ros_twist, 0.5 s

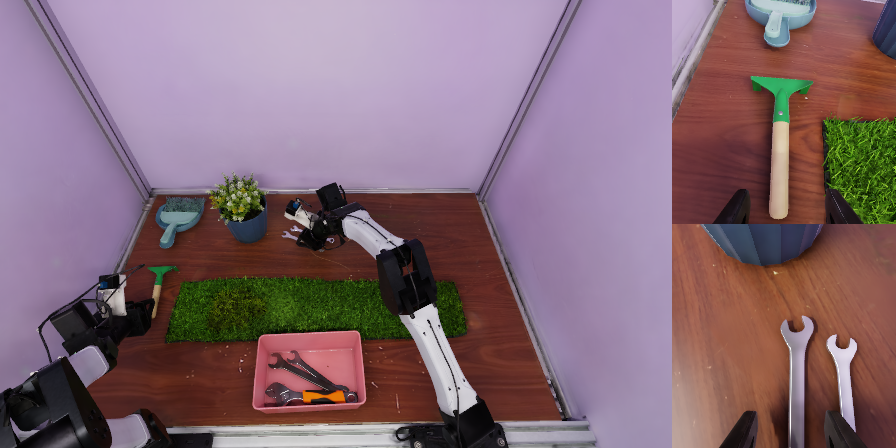R 540 30 30, 27 60 -76, 91 -42 -1, 39. L 304 419 78, 84 -3 -54, 3 -99 10, 46. Camera -108 -41 859, 64 -3 -76, -3 -100 1

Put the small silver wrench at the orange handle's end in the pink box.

right_twist: {linear: {x: -0.002, y: 0.004, z: -0.024}, angular: {x: 0.00, y: 0.00, z: 0.00}}
right_gripper: {position: 0.040}
left_twist: {linear: {x: 0.000, y: 0.000, z: 0.000}, angular: {x: 0.00, y: 0.00, z: 0.00}}
left_gripper: {position: 0.046}
